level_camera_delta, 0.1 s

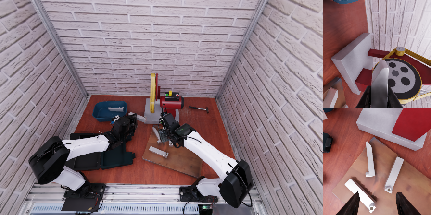R 49 706 405, -18 84 51, 94 -1 35, 52. L -140 704 516, 25 31 92, 4 -95 31, 19. Camera 887, 3 76 65, 100 -3 0

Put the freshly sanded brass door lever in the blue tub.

R515525504503521501500 L472510511480494506481
